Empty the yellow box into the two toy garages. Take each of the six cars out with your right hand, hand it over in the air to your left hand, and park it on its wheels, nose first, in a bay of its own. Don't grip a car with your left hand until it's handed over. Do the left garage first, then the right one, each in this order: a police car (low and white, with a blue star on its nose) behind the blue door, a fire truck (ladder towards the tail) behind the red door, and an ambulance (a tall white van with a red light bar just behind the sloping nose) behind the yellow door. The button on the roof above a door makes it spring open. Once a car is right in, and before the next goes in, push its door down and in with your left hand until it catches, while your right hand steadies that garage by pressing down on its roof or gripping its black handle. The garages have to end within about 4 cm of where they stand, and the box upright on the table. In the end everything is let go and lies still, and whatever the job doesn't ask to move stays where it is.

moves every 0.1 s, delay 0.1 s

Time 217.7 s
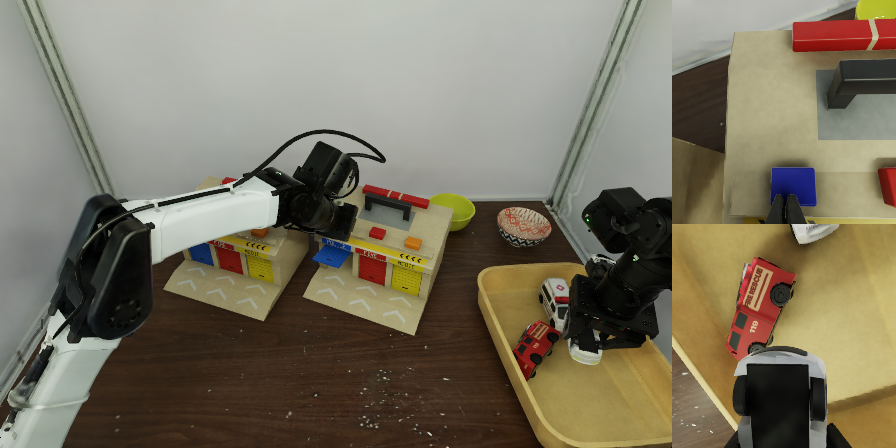C539 R591634349493599509592509463039 L500632414527570566591503459000

R498486504 L511469512509500491500
R498489504 L513467513510501490500
R499491504 L514464515511501489500
R499491505 L514463515511501489500
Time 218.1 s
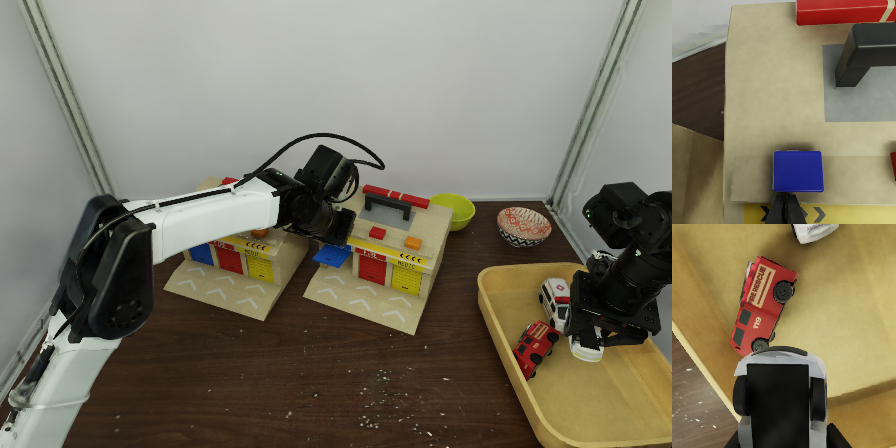C539 R591633349493599508592509463039 L499634413526572565591504459000

R499491505 L514463515511500489500
R499491506 L514464514511500489500
R499493505 L513466514511500490500
R499497503 L511470513510500491500
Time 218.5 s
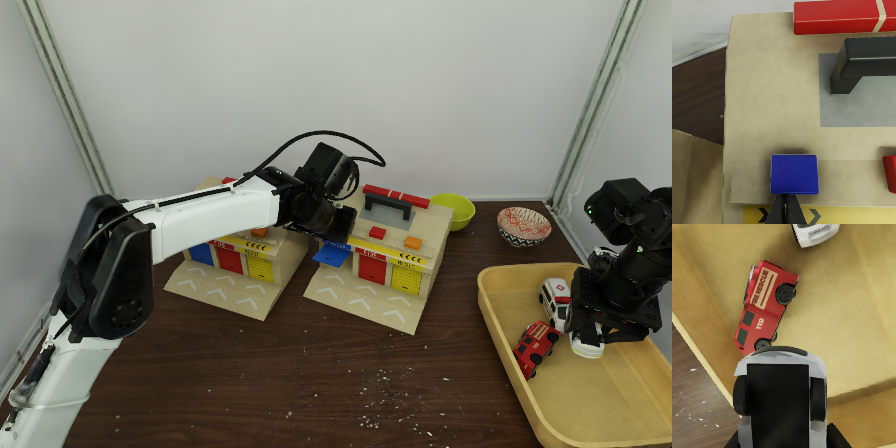C539 R590631350493599510592510462039 L500632414528570566591503459000

L509474510508500492500
L506480506506500495500
L502486503503500497500
L500490501
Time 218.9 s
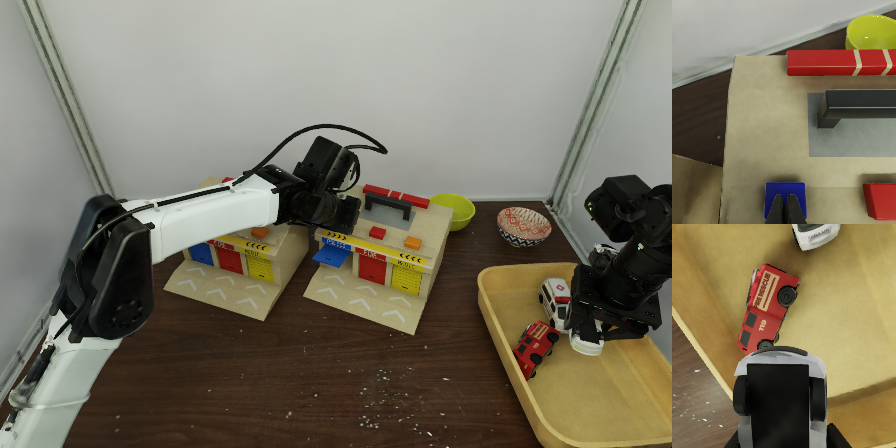C539 R590630350493599510592510461039 L503627416532564570591500459000

L499493500
L499495499
L498496499
L498497499
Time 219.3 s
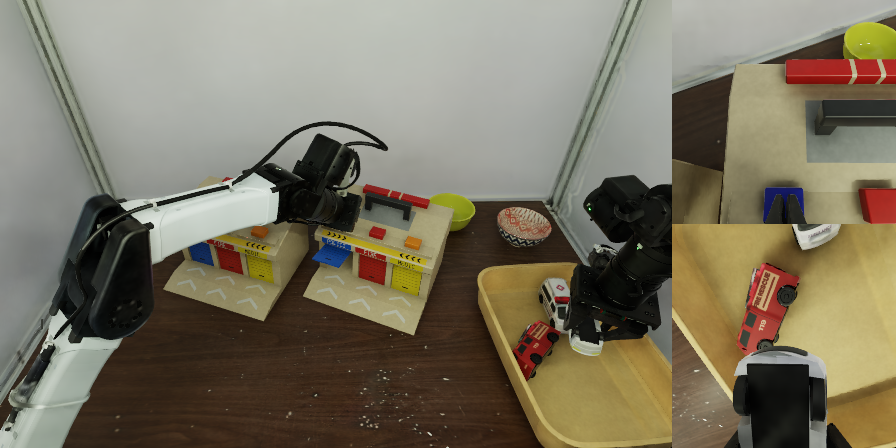C539 R590630350493599510592510461039 L503626417532563571591499459000

L498497499
L498497499
L498498498
L499498498
L499499498
L499501498
L499504499
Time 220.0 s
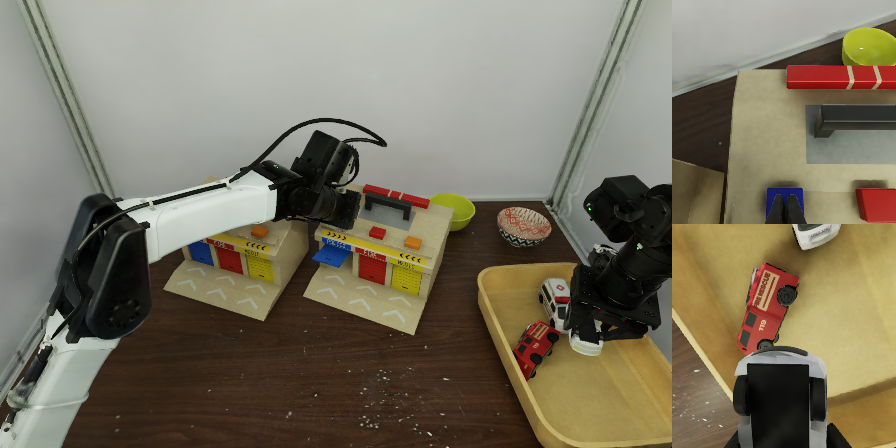C539 R590630350493599510592510461039 L503624417533562571591499459000

L500504499
L500503500
L500503500
L500502500
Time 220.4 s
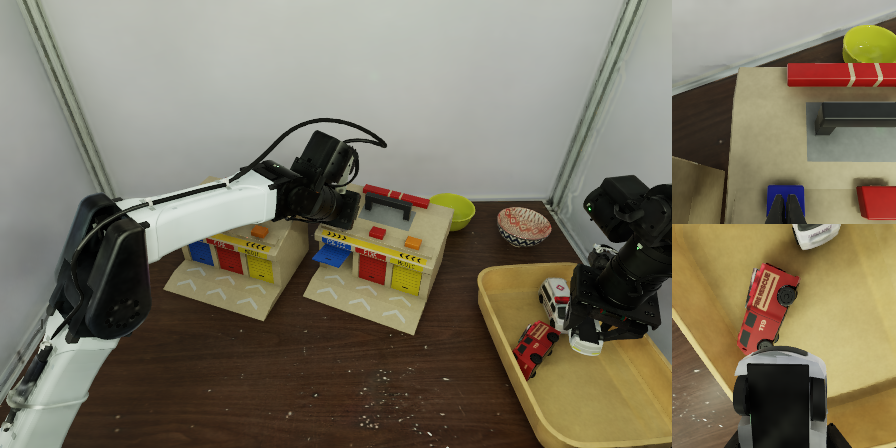C539 R590630350493599510592510461039 L503624416532563571591499459000

L500502500
L500502500
L500502500
R492498510504501505490 L498491490500500498540
R484497519508501510490 L496480480500500496540
R481496523509501511490 L495476476500499495540
R474494530512502516490 L501476474500498487527
R469493534514502519490 L511485473499497480523
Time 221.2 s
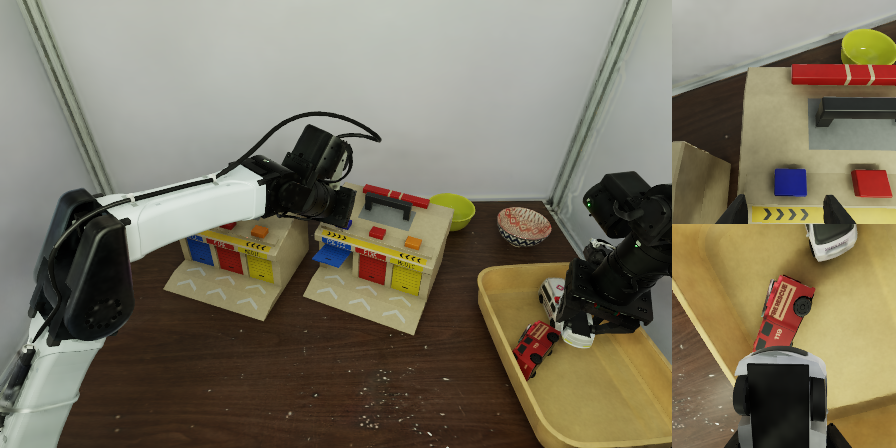C539 R588630354488598515591517462039 L500618413533561572591497460048

R464491539516502523490 L520499470497497476512
R461489540516501525490 L527502470497498472500
R460490538515501526490 L529498471498497470500
R460491535514500526490 L528491472500497468500
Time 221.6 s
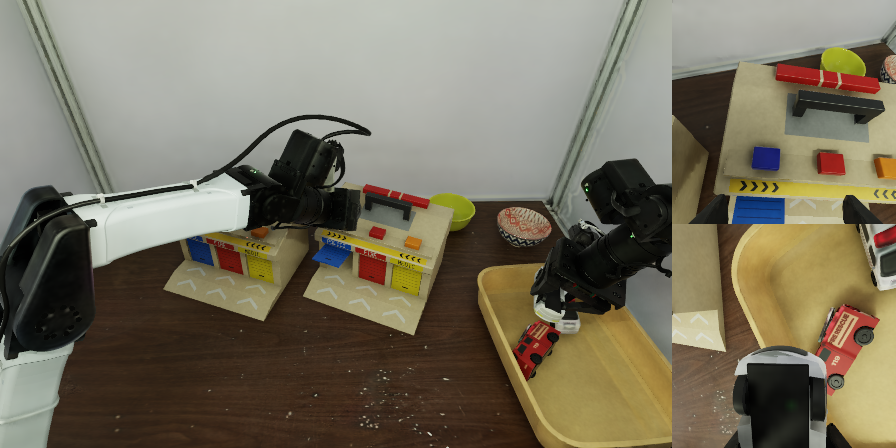C539 R578626366469590531584541465039 L502617404543555571590477463065

R460490532514499527490 L528484473501496466500
R460486531515498527490 L528482474501496465500
R460483529515497527490 L527482474500496466500
R461480528515496527490 L525484475500496466500
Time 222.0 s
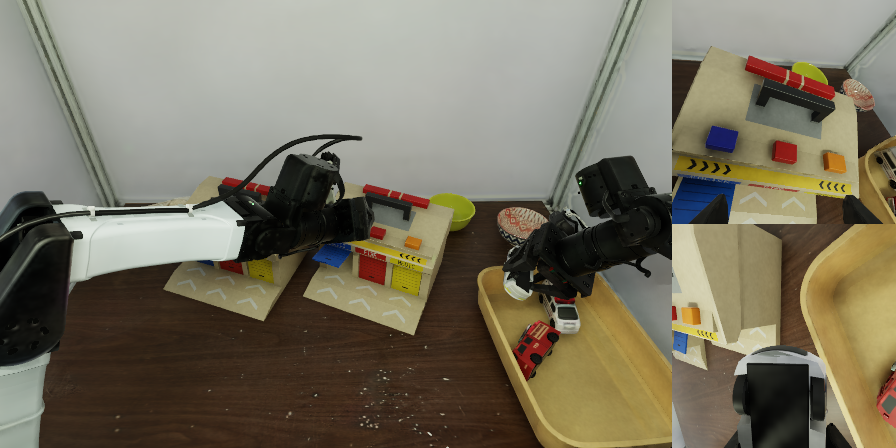C539 R570624373453579540574559469039 L507615397552544573583456467065

R462479525515495527490 L523485475500496468500
R465478522514495526490 L520486476500496469500
R466477518514494525490 L518486477500495471500
R468475516514493524490 L516485478500495471500
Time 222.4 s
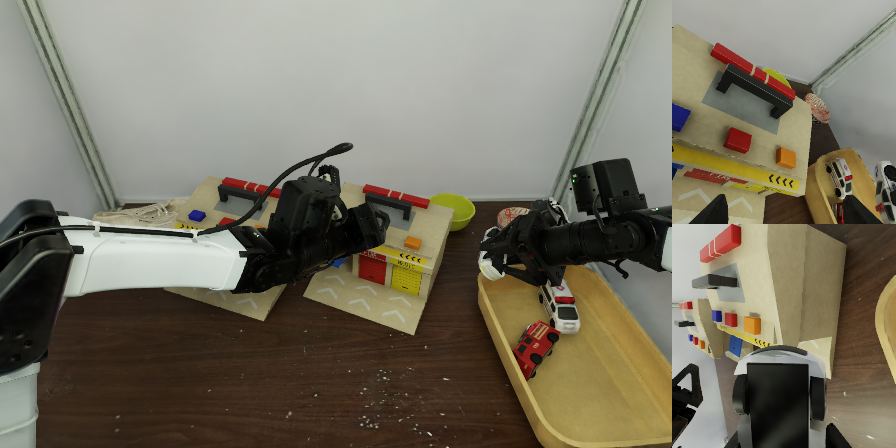C539 R560619381436560548558579479039 L514612390561528575568433469065

R469475513514493523490 L514486479500495472500
R471476511514493522490 L513487479500495473500
R473476508513492521490 L511489480500495475500
R474475507513492520490 L511492480500495476500
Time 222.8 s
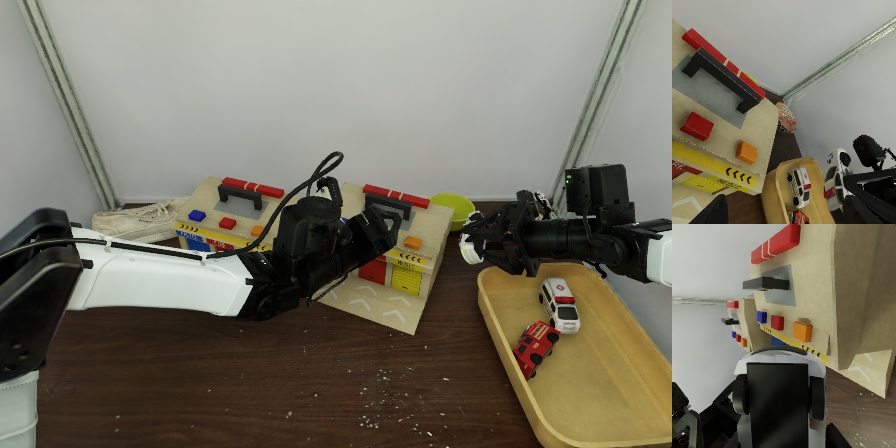C539 R553615384426545550545588488039 L518609385563515576554421471065

R476475505513492520490 L510496481499496477500
R477475502513492519490 L510502481498496479500
R479476499513491518490 L510508482498496480500
R480475498513491518490 L511514483497496482500
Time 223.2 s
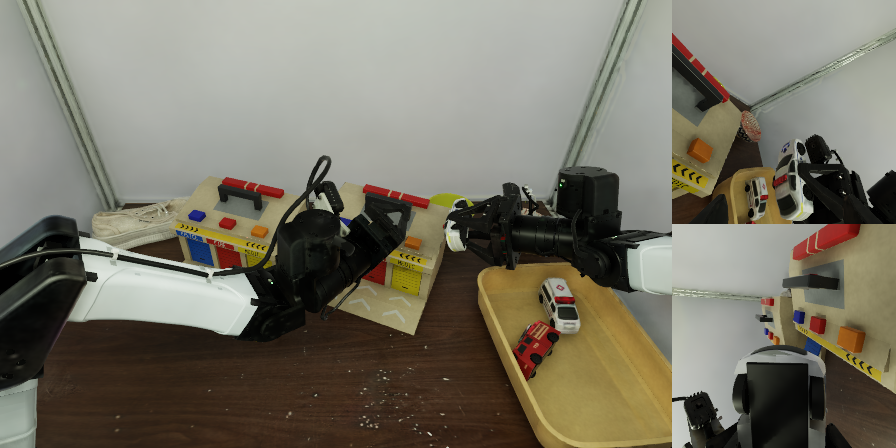C539 R546610388417526549529596498039 L521600379562497579533410471065

R482475497513491517490 L511519482496497484500
R482476495513491516490 L511519483496497484500
R488481493511493512490 L507519487497498489500
R489482492511494511490 L507519488497498490500
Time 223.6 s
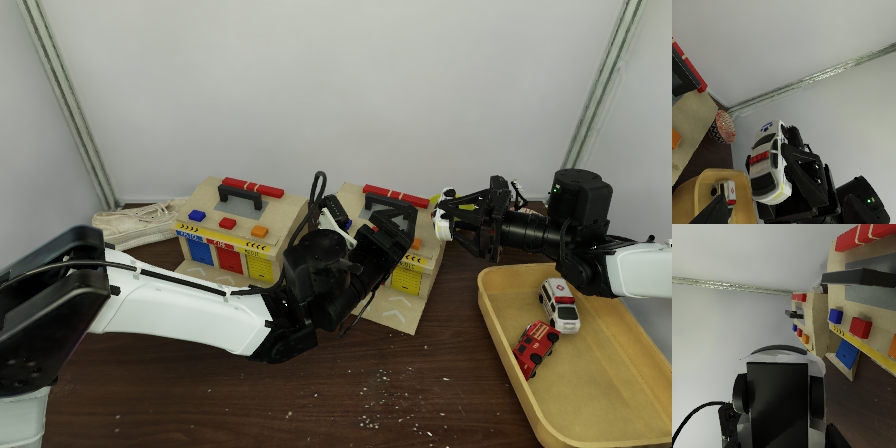C539 R542606389412512546517598506039 L524600375559489580520406472065

R491483491510494511490 L506519488497498491500
R491486491509494510490 L507520488497498491500
R494491491507495508490 L508522489497499494500
R495491491507495507490 L508522489498499495500
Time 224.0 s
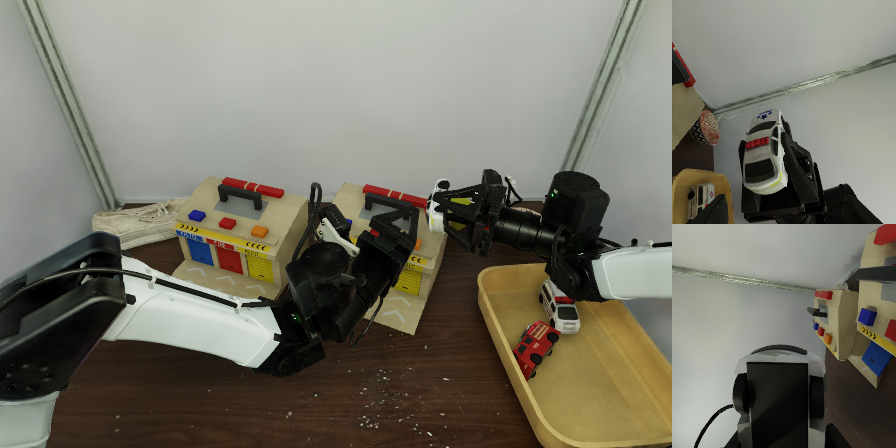C539 R539602389410502544508599512039 L524599373556483581511404473065

R495490491507495507490 L507519490498499495500
R494491491507495507490 L508517489498499493500
R493491491507495507490 L510517488498500493500
R496492491507496506490 L509517490498500495500
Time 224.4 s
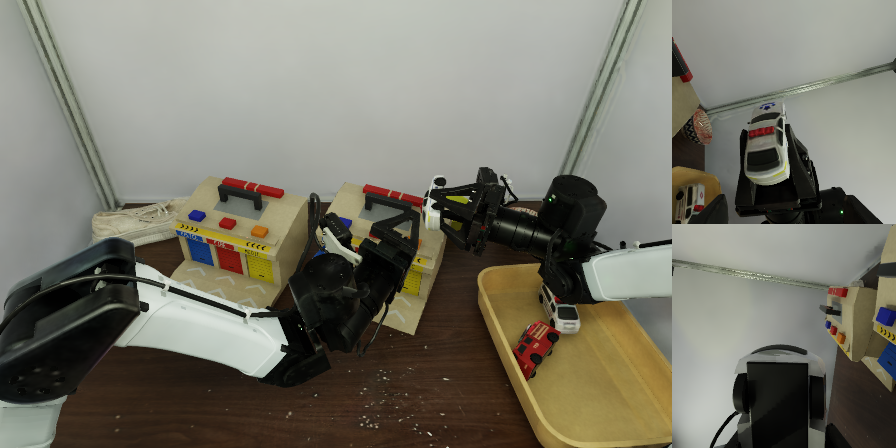C539 R536601389409495541501599516039 L525599371553479582504404473065

R499492491506497504490 L508516493498500497500
R501494492505498503490 L506514495
R501496492504498502490 L506513495
R501497492503498502490 L507514495
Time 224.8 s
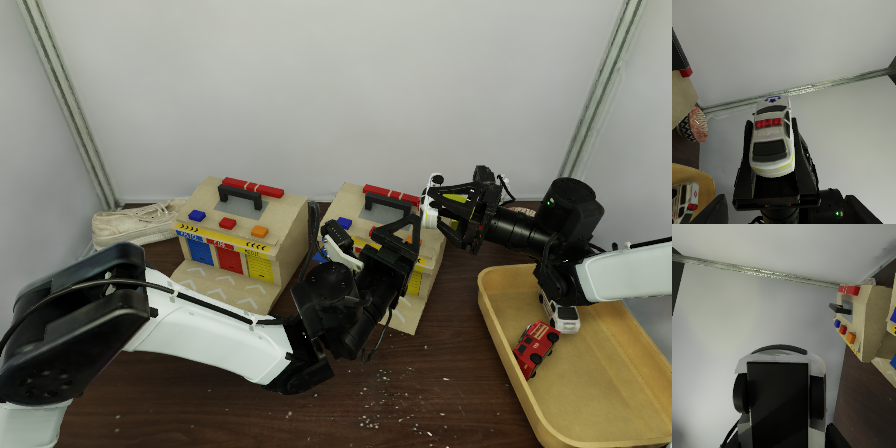C539 R536600388408491539499598518039 L525600370552479583502403474065

R501498492503498501490 L508515495
R501500493 L507514495
R501500495 L505510497
R501499497 L502503499
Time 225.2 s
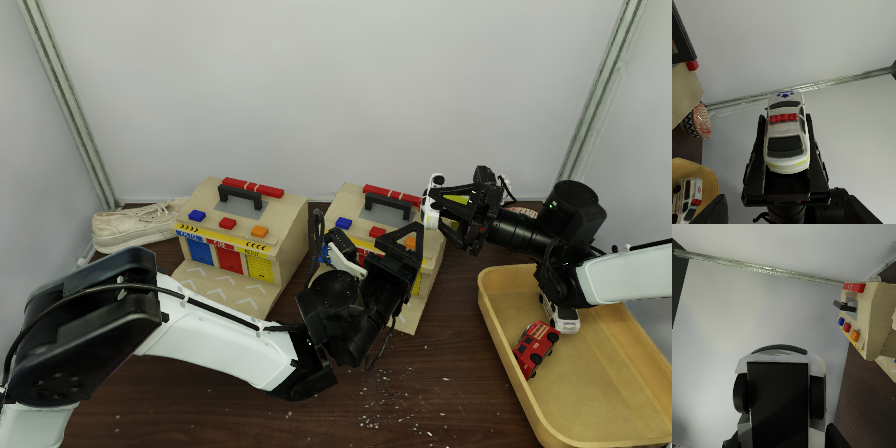C539 R536599387408490538497598520039 L527604369553480583502403475065

R501498499
L499498500
hold
hold
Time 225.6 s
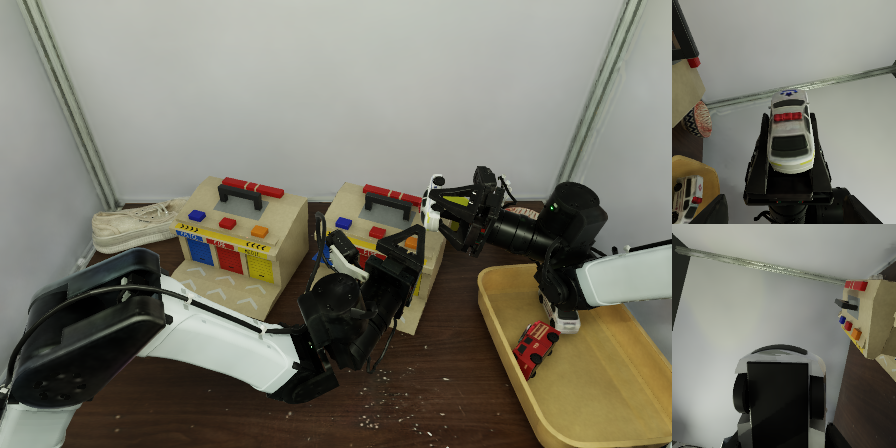C539 R536599386408489537497598521039 L527604369552479583501403475065

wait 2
L505497508499501494500
L510495515497502488500
L510495515497502488500
L510497517498503490500
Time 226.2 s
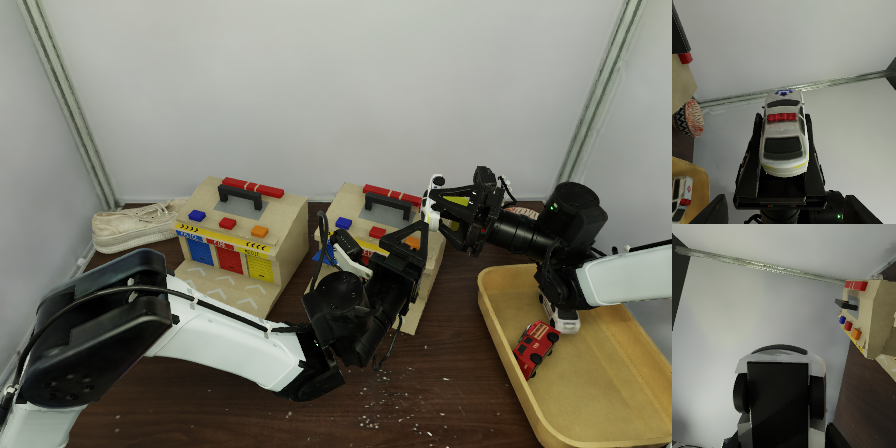C539 R536599386408489537497598521038 L529602370551477583495403476065

L507498517498503493500
L508495519499502494500
L506496516499502496500
L506499514
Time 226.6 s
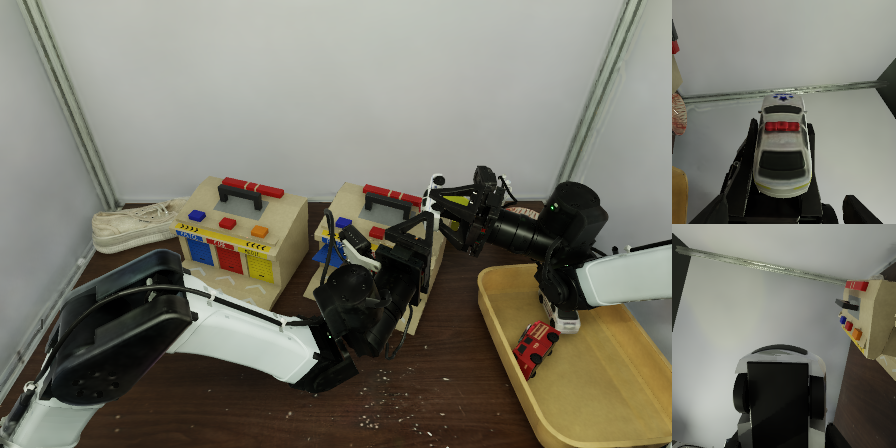C539 R536599386408489537497598521038 L532600374550473582485404477065

L506503512
L507505513499502502500
L507506514499501503500
L507507514499501504500
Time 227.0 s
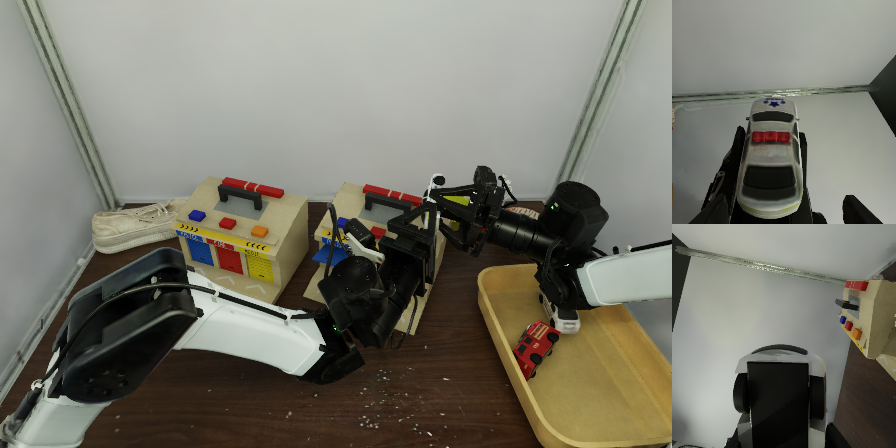C539 R536599386408489537497598521038 L533598376549471582482404477065

L506507512499501504500
L505508510499502504500
L503508508499502504500
L502508507499502504500
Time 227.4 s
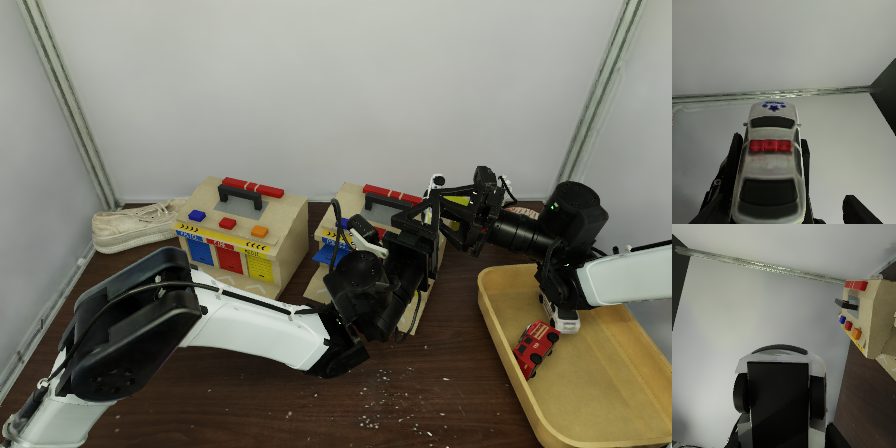C539 R536599386408489537497598521038 L534598377549472582482404478065

L502508507500501504500
L502508507500501504500
L501507506500501503500
L501505504
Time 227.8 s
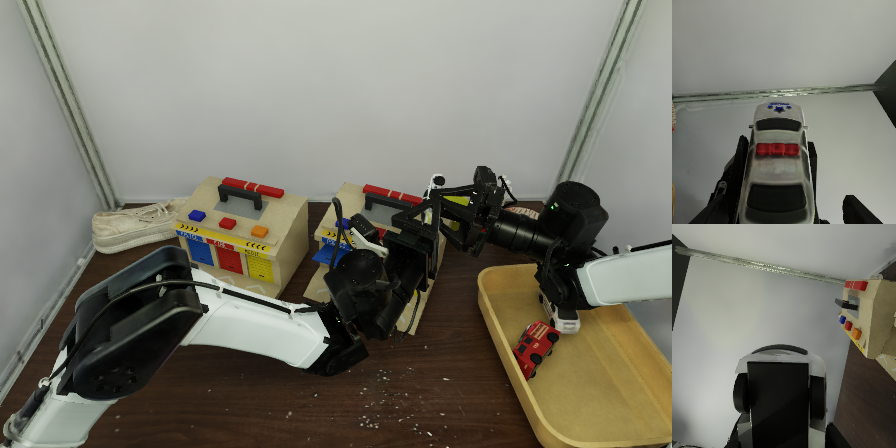C539 R536599386408489537497598521038 L535600379551473582484404478065

L501502501
hold
hold
hold
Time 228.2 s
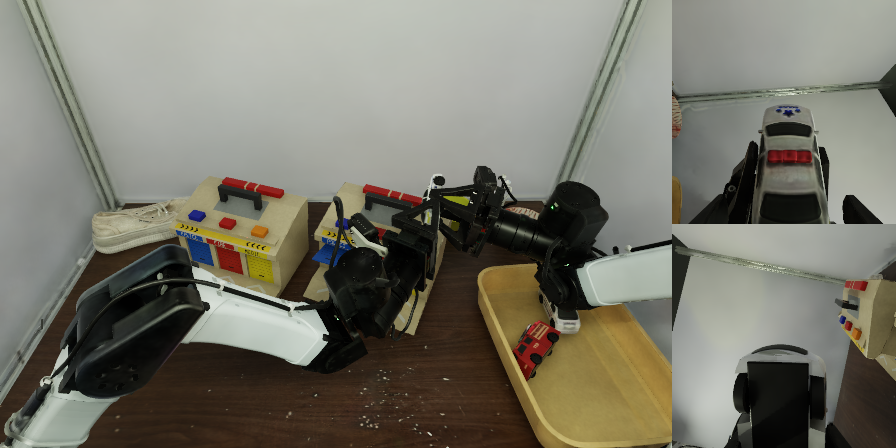C539 R536599386408489537497598521038 L535600379552474581485403478065

hold
L500499499500499500460
L500499499500499500460
L499499500500499500460
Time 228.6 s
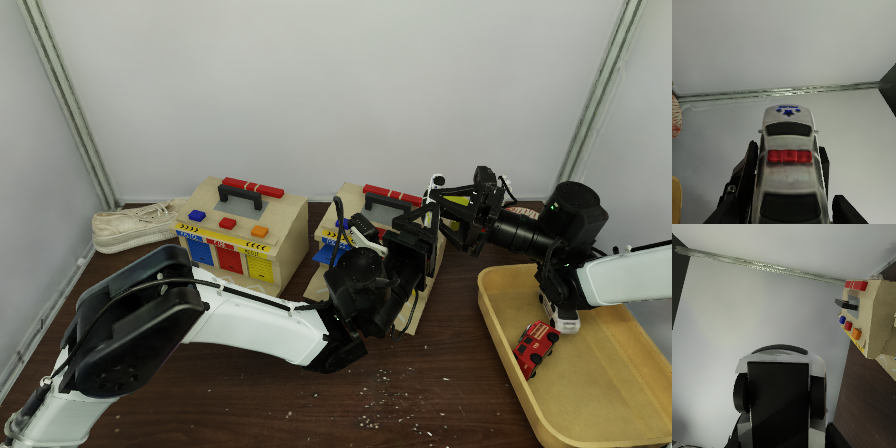C539 R536599386408489537497598521038 L535600379552474581485404478046

L499500501500499500463
L498500501500499500463
L499500500500499500463
hold
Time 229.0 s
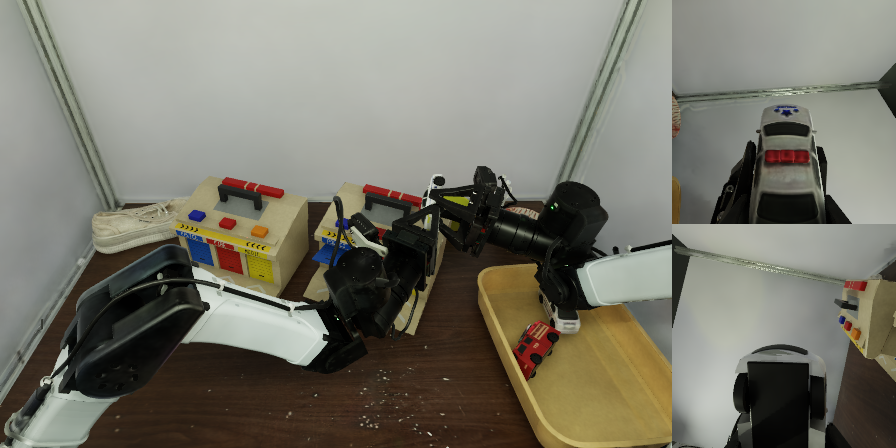C539 R536599386408489537497598521038 L535600379552474581485404478039

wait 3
R500500500500500500522
R500500500500500500522
R500500500500500500521
hold
hold
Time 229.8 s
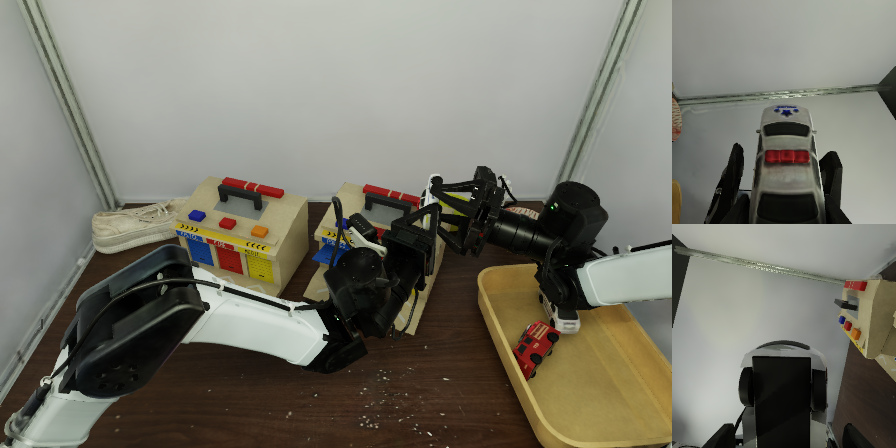C539 R536599386408489537497598521058 L534600380550474582485403478039

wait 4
R514502494
R527503488
R532504485
R532502488501500500500
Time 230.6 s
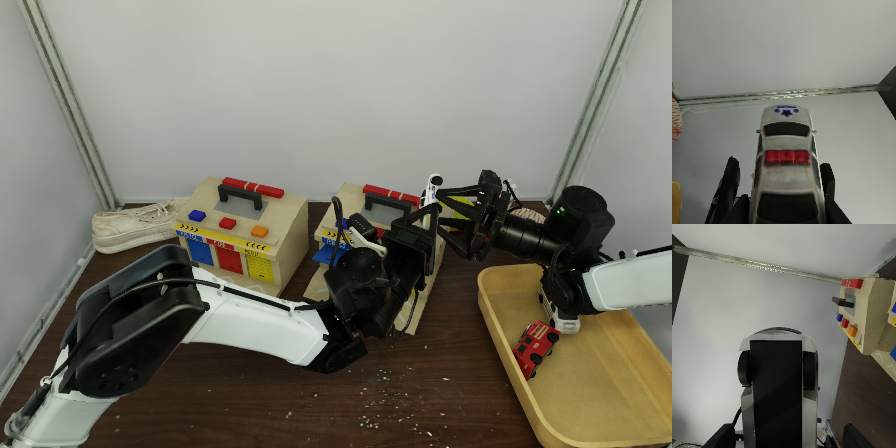C539 R540600384408490538498598520058 L534600380550474582485403478039

R525501489502498499500
R513506498505495493500 L493508499502500508490
R504508506509494487500 L486517497503500516490
R497509513511493484500 L481523496504500521490
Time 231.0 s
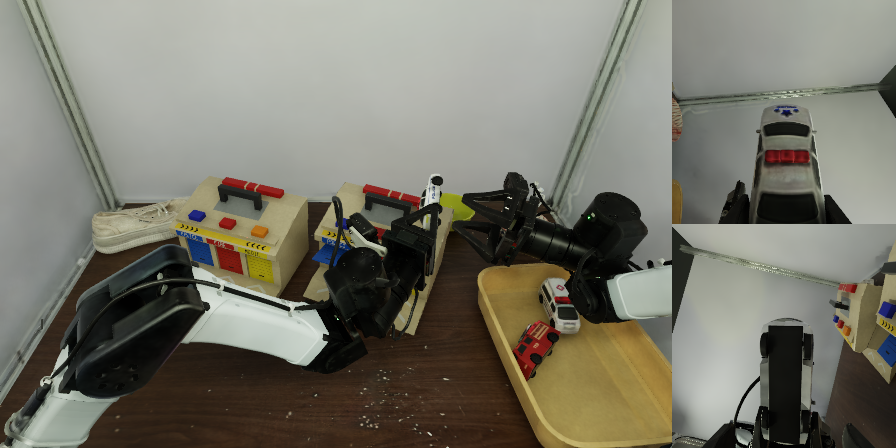C539 R548601382407492536501597526058 L534603379552476582490403478039

R494508518512493483500 L477520494505500522490
R495512520511494483500 L476504496507500519490
R497519521508495482500 L476497495507500517490
R497522520507495483500 L477497495507500517490
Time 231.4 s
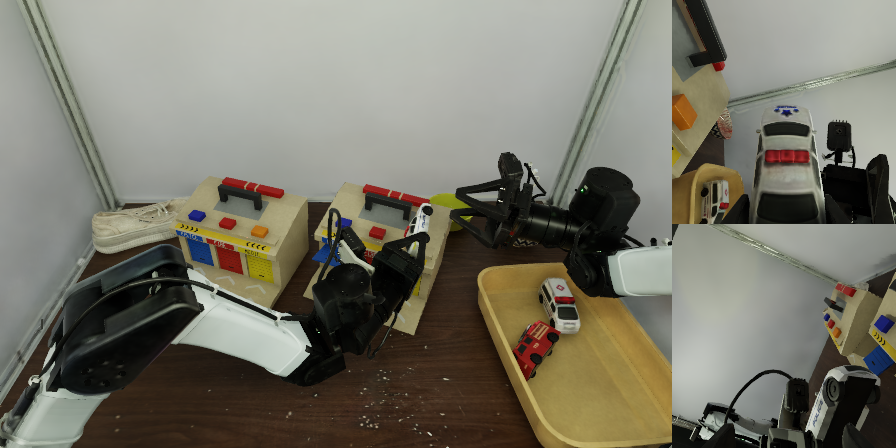C539 R545599386405498530511591540058 L530613378556486581511404476039

R497521519506495483500 L477502495506499517490
R497521518506495483500 L478507495506499518490
R498521517506495484500 L478508496505499518490
R498521517506495484500 L477509496505499518490
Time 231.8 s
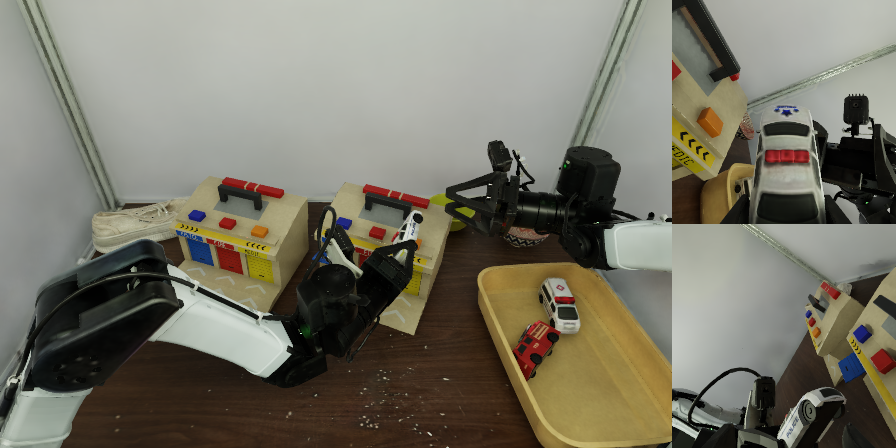C539 R544600391404509528523583551058 L525616377559492581527408471039

R497521516506494484500 L476508496505499518490
R497521516507494483500 L475507496506499519490
R496520516507494483500 L475509496506499519490
R496521516508494482500 L474511496506499520490
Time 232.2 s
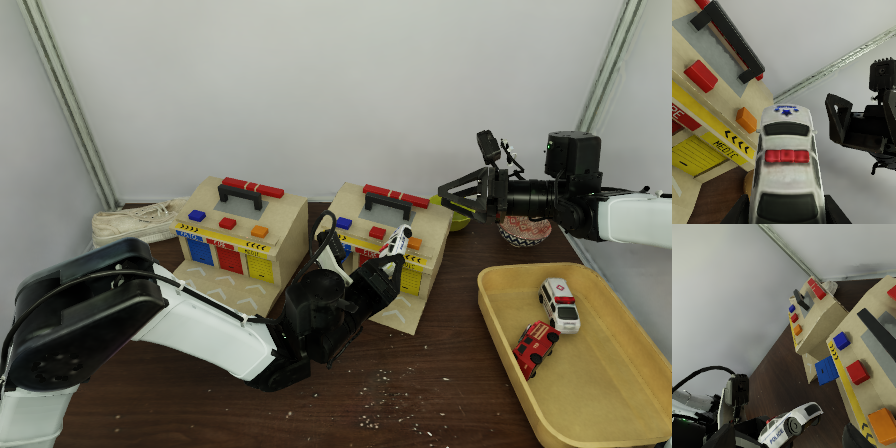C539 R543602397405521525532571562058 L519622376560501580546417468039

R495523517508494481500 L473513496506499521490
R496524518510494479500 L471516496507498524490
R495525518510494477500 L469517495508498526490
R494525518511493476500 L468518495508498527490
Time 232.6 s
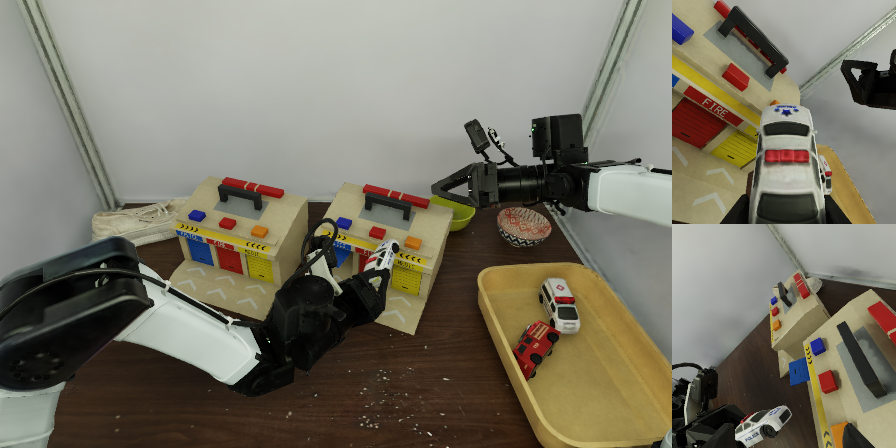C539 R542604402408531525539558572059 L514628374559509580560429464039

R494525518511493475500 L466519496508498527490
R495526518511493475500 L466519497508498528490
R496527518511493475500 L464520497508497528490
R497527517511493475500 L464520497508496528490
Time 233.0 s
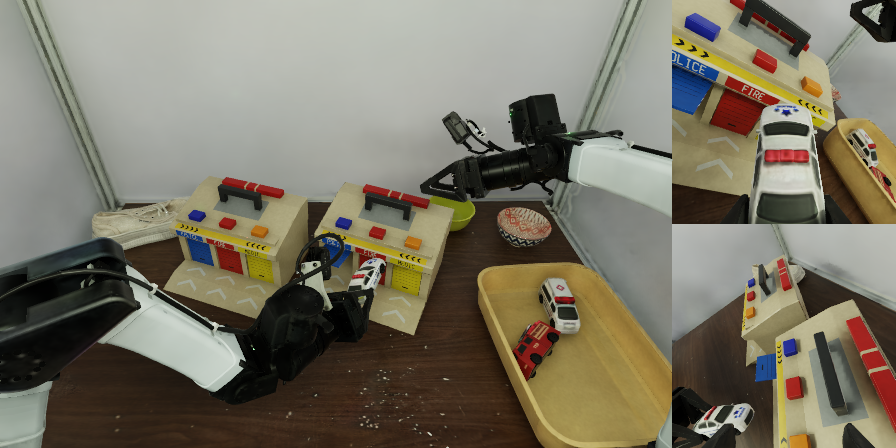C539 R539606410416547526545533583059 L507637372556522580577452458039

R497526518512493475500 L463521497509496528490
R497525518512493475500 L463521498509495528490
R497524518512493475500 L462520498509495528490
R499521512507495481500 L464520509508495526490
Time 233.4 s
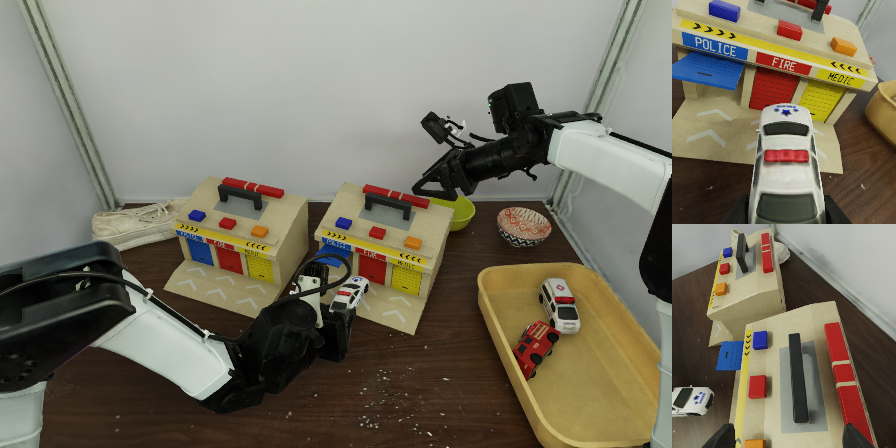C539 R537609416425559530544509590059 L500646370549531581587477456039

R502519505502497487500 L466518516508495523490
R503517499498499492500 L471514519506495518490
R503514498496500496500 L476514521504495513490
R501511499496500497500 L484514519502496508490
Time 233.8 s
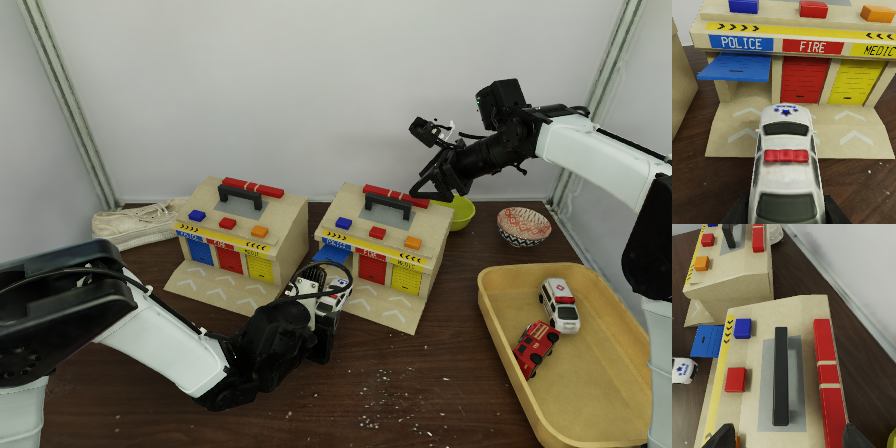C539 R537612418431565532542500591059 L494649375542534584590495456039

R500509499496500499500 L489511519502497505490
R499507500 L493505518502498502490
R499503499 L498497516
L500493514503499497490
